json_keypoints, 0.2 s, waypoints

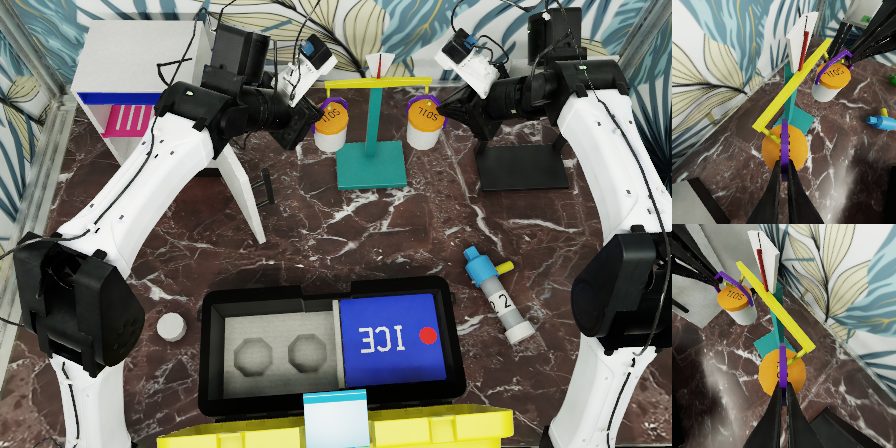R 517 -177 211, 40 65 -65, 85 -53 -1, 6. L 507 25 213, 47 -60 -65, -79 -61 0, 7. Camera -3 -2 843, 45 0 -89, -1 -100 0
{"right": {"points": [468.8, -254.5, 289.0, 505.9, -169.9, 211.3, 528.1, -183.9, 211.1]}, "left": {"points": [451.1, 97.2, 290.1, 496.5, 16.4, 212.7, 517.7, 32.8, 212.6]}}

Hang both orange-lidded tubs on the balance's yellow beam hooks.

{"right": {"points": [477.9, -252.2, 287.4, 518.3, -168.9, 210.3, 535.3, -179.5, 210.4]}, "left": {"points": [460.3, 98.8, 286.4, 509.6, 20.9, 209.0, 525.2, 33.4, 208.9]}}
